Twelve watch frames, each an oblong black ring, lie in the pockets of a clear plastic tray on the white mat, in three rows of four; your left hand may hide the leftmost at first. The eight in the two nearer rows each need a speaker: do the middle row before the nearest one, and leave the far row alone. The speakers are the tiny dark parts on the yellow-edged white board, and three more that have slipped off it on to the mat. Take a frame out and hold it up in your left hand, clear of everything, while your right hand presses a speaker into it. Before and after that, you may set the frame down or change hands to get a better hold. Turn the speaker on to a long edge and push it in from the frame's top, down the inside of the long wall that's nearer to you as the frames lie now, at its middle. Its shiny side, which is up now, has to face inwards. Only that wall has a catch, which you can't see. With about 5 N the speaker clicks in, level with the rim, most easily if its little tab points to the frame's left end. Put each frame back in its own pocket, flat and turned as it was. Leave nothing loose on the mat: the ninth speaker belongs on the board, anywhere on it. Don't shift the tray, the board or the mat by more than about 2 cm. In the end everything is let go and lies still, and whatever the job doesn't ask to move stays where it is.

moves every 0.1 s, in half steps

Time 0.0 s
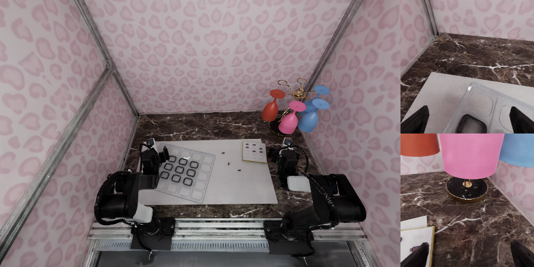C553 R604697373534535587594492466096 L430697377487537592599498515094

R487500499498490500460 L500502498497510505460
R475502497496478499460 L502502498493520508460
R452502494494466499460 L503504493489534515472
R433498494494456499471 L507500492487544517492
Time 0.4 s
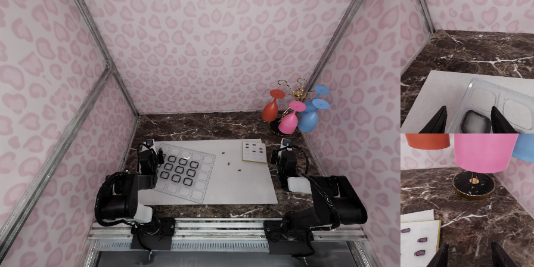C553 R601698372526538589596491475043 L428699376492541591600502508050

R417498493494450499479 L513496493486552519500
R402502492494448499493 L520494496486556521500
R423504494494460499500 L522490499491544516500
R420504490494460499500 L524494497491546514500
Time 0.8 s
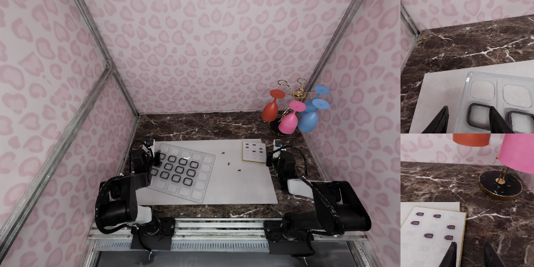C553 R589698371507541591600491496032 L428700374507548588599509487048

R418502489494458499500 L521496494489548517500
R431498492498464498500 L514490497494538511500
R425498491496462499500 L515488495493542514500
R418500491496458499500 L518494490491546514500
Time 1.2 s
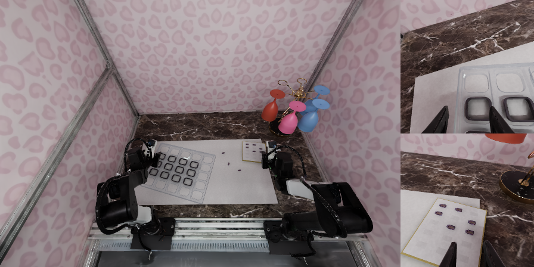C553 R579700369492544589599491514032 L429701373519554582594513470048

R431496492498466498500 L513490493494538511500
R425490495498462500500 L512492491493540514500
R418486497498458500500 L516500487489546515500
R402484498498450500500 L514502487485550517500
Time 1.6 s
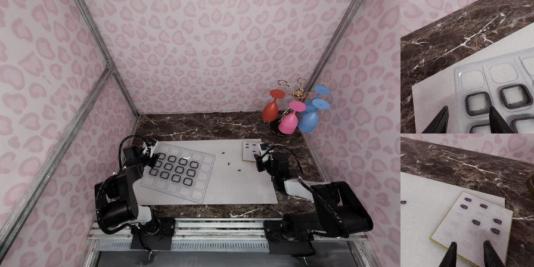C553 R568702367476548584594492532032 L429699373528559576586519453048

R393484496498448502500 L513504485483554518500
R392492494496446501500 L515510476481556516500
R392498490494446501500 L517514472479558515500
R392498490494446499500 L518514468479558515500
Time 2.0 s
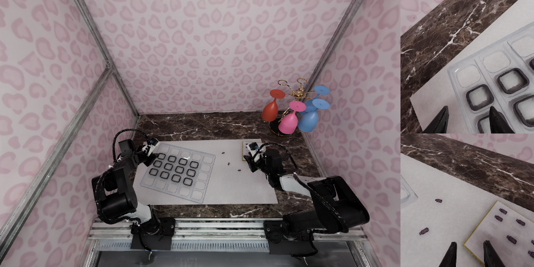C553 R553702365455550574584494554032 L429700373538568563570523432048

R391496488494446501500 L519512465479558515500
R422494490496460501500 L520508467485542507500
R430498490496460501500 L518506468485540505500
R434500489496460501500 L516506470483540506500
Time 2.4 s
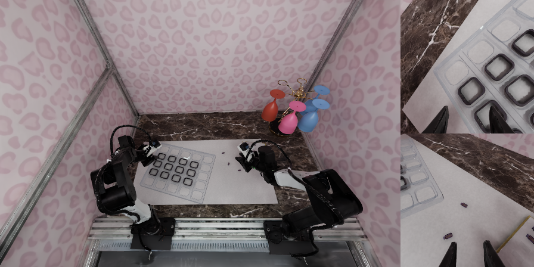C553 R542702364442552562571496570032 L430701370544575549552522418048

R437498493496464501500 L512502479485534505500
R443504490496460503500 L510502478485536507500
R453510489496458503500 L512504471483538508500
R461512492496462503500 L508506472483534508500
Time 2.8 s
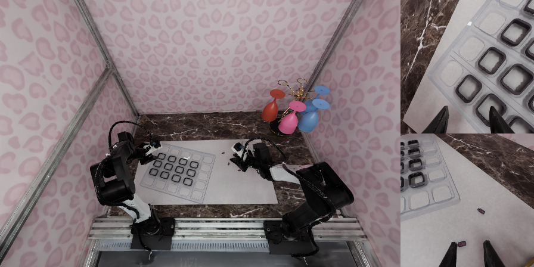C553 R534705363432554550558498581032 L429701370547580538537522410048

R472512492496462503500 L508506472482536510500
R480508494496464503500 L510506469480538510500
R489506496496470503500 L510506471481534508500
R491502496498478502500 L510506469480538510500
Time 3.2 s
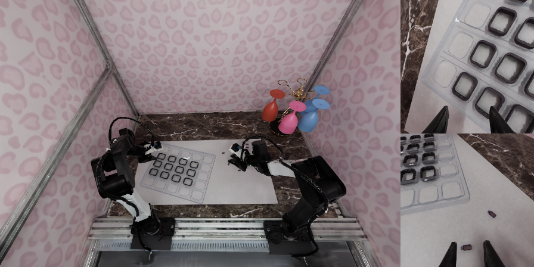C553 R532707362426555539547500588032 L429702369546585527521519404048

R491498494498484502500 L511508463478542511500
R491494496501488504500 L509506465474548514500
R494494501501492504500 L508506461475550516500
R495494503501494504500 L508504460473550516500
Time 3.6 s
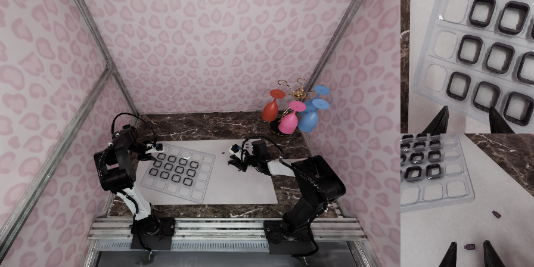C553 R532707361425555536543500590032 L429703368542590511498513401048

R495494503 L507504456471552516500
R495494503 L508502460469542519500
R496494503 L508502461474528512500
L506498462478516505500
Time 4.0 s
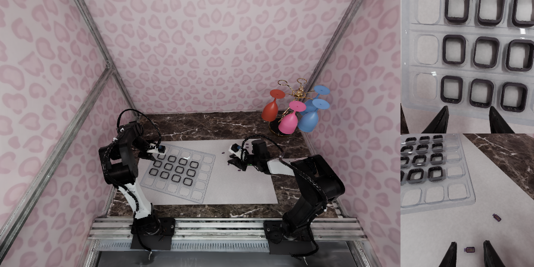C553 R531706361423554535542500591032 L430704367534594497478505403048

L503498467482506500500
L504496473485504497500
L505496476487502497500
L506496478487502497500
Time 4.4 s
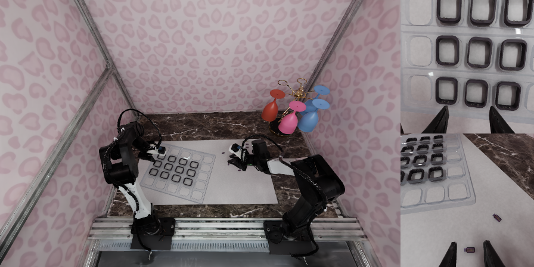C553 R531706361423554534541501591032 L430704365533594494477502403048

L506496480489502496500
L505498485491502498500
L504498489
L503498493
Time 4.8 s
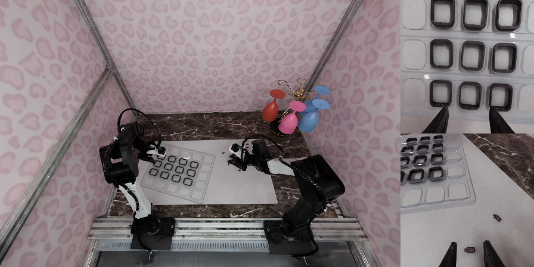C553 R531706361423554534541501591032 L430704363534594490476498403048

hold
hold
hold
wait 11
R498520502 L497512505504500509500
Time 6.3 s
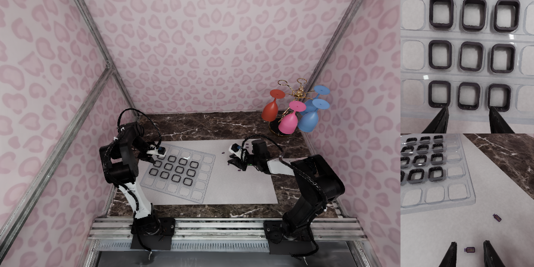C553 R531707361423554534541501591032 L430704363534594490476498403048

R498536502 L493522506508502517500
R496538503 L495524503508502519500
R496528503 L493524504509502523500
R496518503 L490518510514502526500
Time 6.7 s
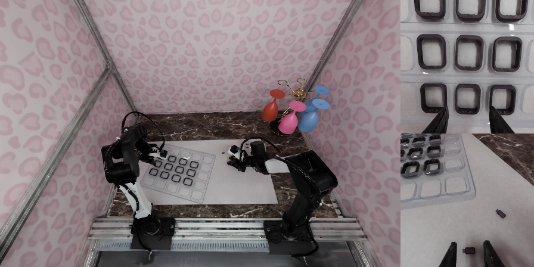C553 R531712362423555533541502591032 L430709362526596490473497404048

R498518500 L488514513516502525500
R499520496 L490512512515500523500
R499518494 L490508512512500520500
R500512492 L490508510512500520500
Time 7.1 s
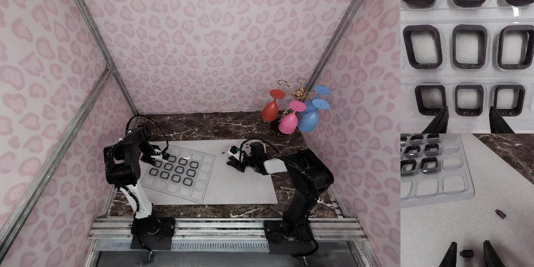C553 R530714363423554534541501591032 L429712363515599493471498404048

R501510494 L490508510513500522500
R500508492 L489510508516500525500
R500508492 L492502510514498519500
R502508489 L492496510511498512500
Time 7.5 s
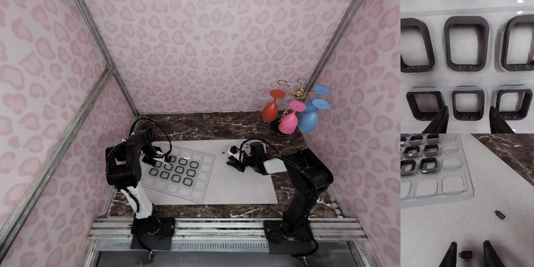C553 R530714363423554535541500591032 L428715363506600496469498405048

R502508491 L492492512509496506500
R502508491 L495492507507496505500
R502504498 L497490505507496503500
L499492504507496503500
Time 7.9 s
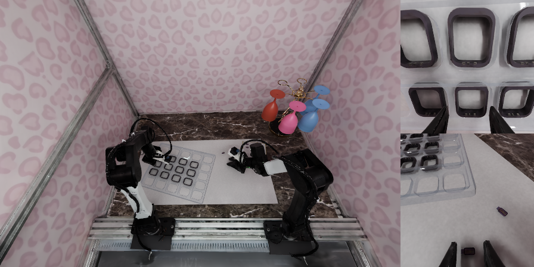C553 R531715362423554535542500591032 L428715364504600498469499405048

L498492502
L500496500
hold
hold
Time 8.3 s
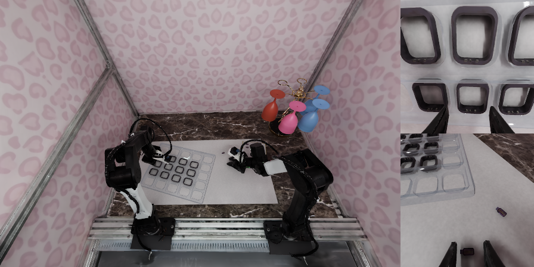C553 R531715362423554535542500591032 L428714364504600500471501404048

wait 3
R499506496498500498500 L504502497498502500500
R499512496 L505504497496502499500
R499516494 L507506494
R499518496 L505512493494502499500
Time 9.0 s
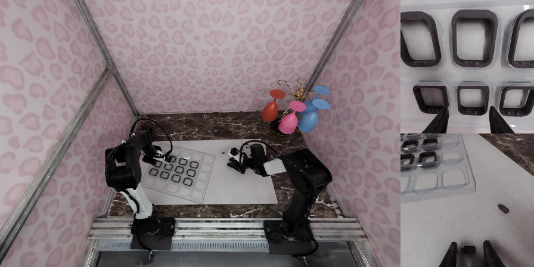C553 R531717362424555535542501591031 L428714364503600500470501405048

R498514498 L502516491491500498500
R496508501 L502520489489500498500
R496504501 L502520489489500498500
R498504498 L502520489489500498500
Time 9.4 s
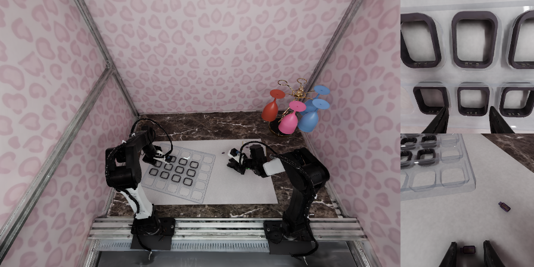C553 R531718362424555535542500591031 L428714364503600500470501405048

R497504496 L502520489489500498500
R497502496 L500518490489500498500
R497502496 L500514492492500500500
R497504496 L501504496
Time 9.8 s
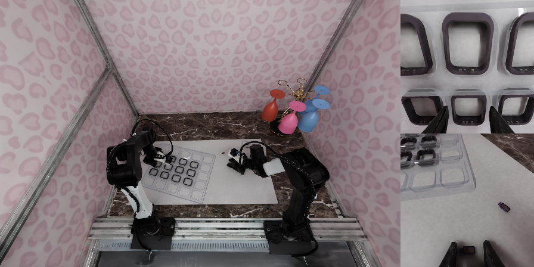C553 R531718362424554535542500591031 L429717363504600496470497405048

R499502496
R500502498
hold
hold
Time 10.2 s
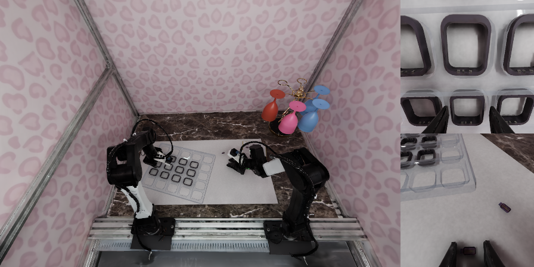C553 R531718362424554535542500591031 L429716362504600495470496405048

L499500504
L499500504
hold
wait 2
R500502498498498498481 L498500502502500500460
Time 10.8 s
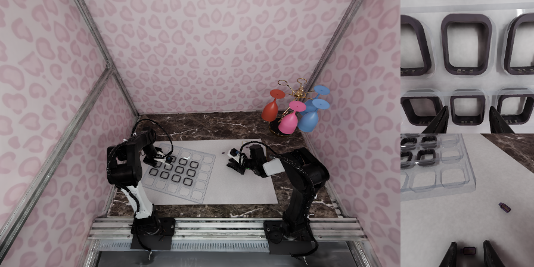C553 R531718362424554535542500591028 L429716363504600495470496405042

R500502498498498498481 L498500502502500500460
R502502500498500498488 L500500502502500500464
R503502504 L500500502502500500464
R503502504 L498500502502500500464
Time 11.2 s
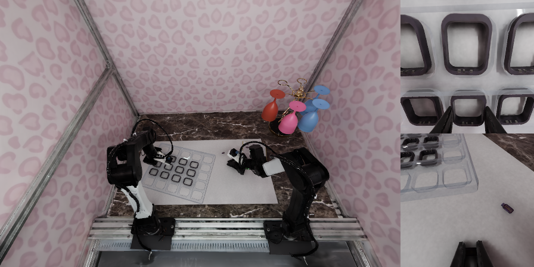C553 R530718361423554534541501591015 L429716363504600495470496405037

R502502502
R504484501500500500485 L498494502
R502466502500500500485 L500488502502500500490
R502452500500500500488 L501478504504500499490
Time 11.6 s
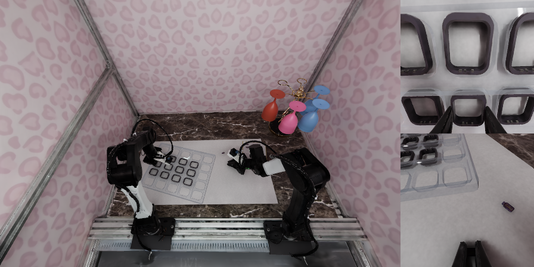C553 R531718361424557532542504591012 L429716363504600495470497405037

R500436502502500502488 L499468506506500501490
R497426513502508500488 L499450504506500501490
R493424518498516498490 L500434502
R495426517491524496490 L526426497
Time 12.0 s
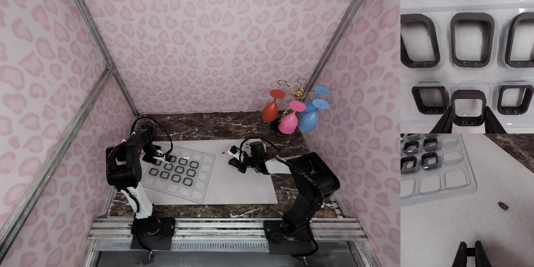C553 R532712360428561533546506589012 L429712365503600498470499405037

R499428513482528493490 L552426487
R502440512485526495490 L557444480
R510446510485526497490 L566462474
R517456505485526497490 L570476475498492498490
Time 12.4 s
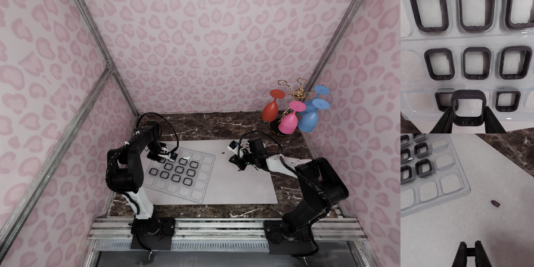C553 R533707360436569534557512581012 L438706364503600498467500405037

R521456504485526497490 L580482473498490498490
R512452510494520499490 L563484477498492500490
R513450512496520499490 L562488473498490500490
R517452511494522499490 L563492470498490500490
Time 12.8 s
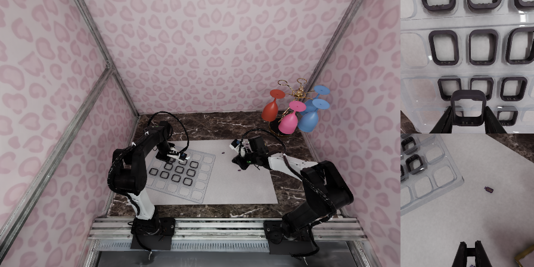C553 R537706359444576533566517573012 L450705362503600498468499405037

R520452510491524498490 L575492468498490500490
R515452513496520501490 L562492473498492500490
R517454513496522501490 L558492476500490500490
R521456512496524501490 L561492477500488500490
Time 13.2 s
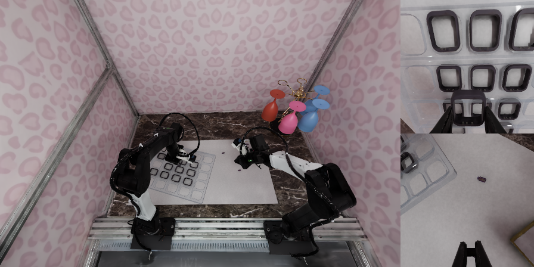C553 R540705357451581530573520565012 L462705359503600497469499405037

R525454511494526499490 L575492476500490500490
R518454517498520500490 L561492481500492500490
R522454518498522500490 L560492485500490500490
R526458515496524499490 L565496488500490500490
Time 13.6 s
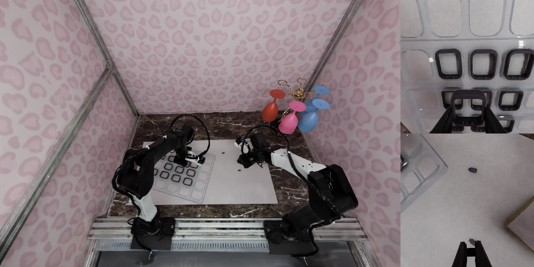C553 R543703357456585528579521558012 L472704356503600498470499405037

R530458514493526497490 L577498486498490500490
R522458516498522500490 L563502487496492501490
R524458515498522500490 L561500487496490503490
R527462513496524499490 L565500486496490503490
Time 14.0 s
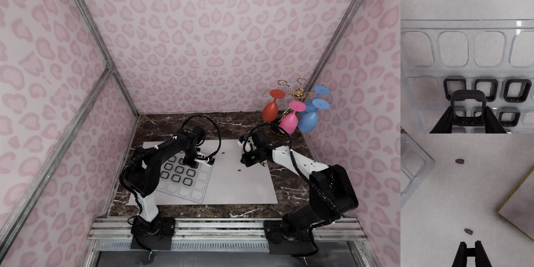C553 R548702355464590524586522546012 L485704354503600498472499404037

R530460514493526497490 L576498484498490502490
R522460516498522500490 L562500483498494500490
R523466514496522499490 L558500484498492502490
R527472511493524497490 L562500485496490503490
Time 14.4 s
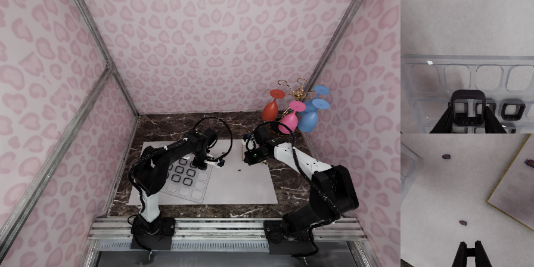C553 R553700355470593521591521536012 L497704352503600498472499404037

R531470512491528496490 L577500486498490502490
R523474514494522499490 L562502485498494502490
R525480511491524498490 L557502482496494503490
R526484509489524496490 L560502485496492503490
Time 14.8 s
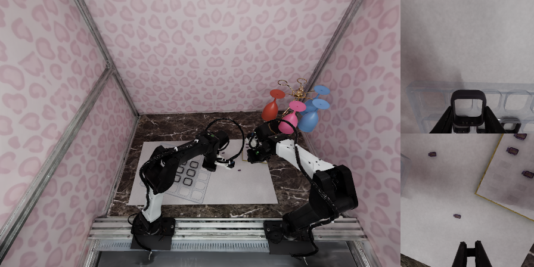C553 R557698354476595517595520525012 L509705350503600497473498404037

R531482510489526494490 L575502486496492503490
R523482512493522497490 L560504483498494502490
R528482508491524496490 L555512480496494503490
R530482506489526494490 L547516482496492503490
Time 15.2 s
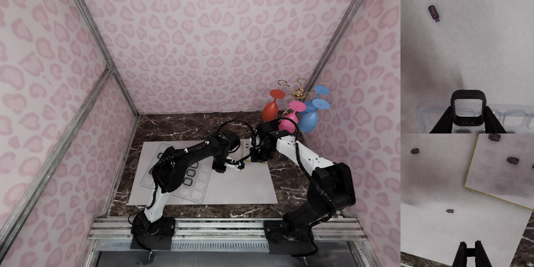C553 R561697354481598511598517514012 L520706347504600497474498403037

R530480508487528495490 L553518489496492503490
R522484510493522495490 L537514490496494503490
R522486506491522496490 L522520489496494503507
R522486506491522496490 L509524492496494503500
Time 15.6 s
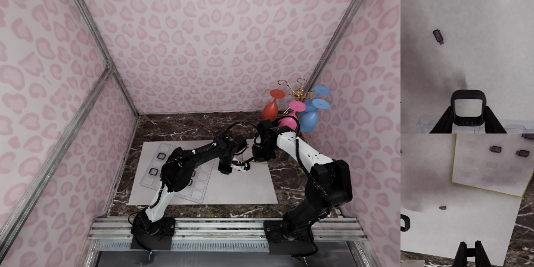C553 R565696353486599504599514503012 L526708347503600497477498403037

R520484510491522496490 L505528495
R519486510493520497490 L507532496
R514488509495518497490 L509530496
R514488507495518497490 L507530494
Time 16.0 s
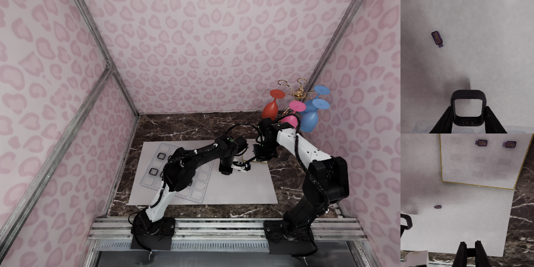C553 R567695352489599499599511494012 L527711347503600497478497402037

R512488510495518497490 L503530495
R513488512495518497490 L501532496
R513488512495518497490 L501534496
R511490512498514498490 L501528496
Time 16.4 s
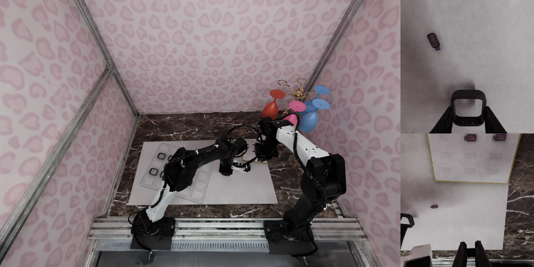C553 R569695352491599494599508487012 L527714346503600497478497402037

R506490511502512500490 L501522496
R504492511504508501490 L501516496
R503492514506506501490 L501514496
R501492516506506501490 L499514494
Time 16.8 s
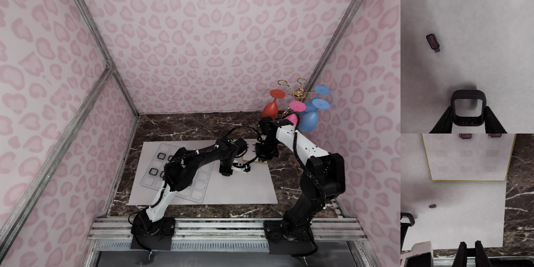C553 R570695352492599493599507485012 L527715347503600497478497402037

R501492516506506501490 L499512494
R501492516506504501490 L499508496
R501494512506502501490 L500504498
R500498508
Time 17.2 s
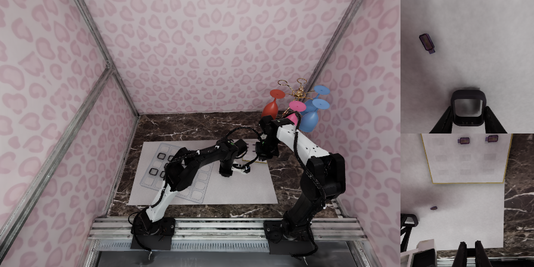C553 R570694353492600494598507483012 L527716346502600496478497402037

R499498506
R499498504
hold
hold
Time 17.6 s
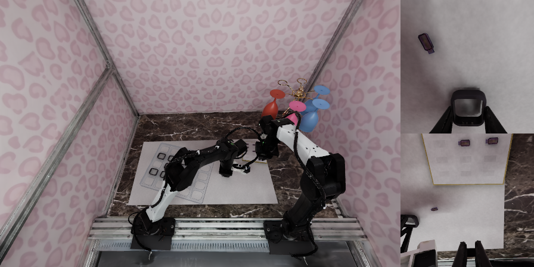C553 R570694353492600495598507483012 L527716346502600496478497402037

hold
hold
hold
hold
L500498500500500500514
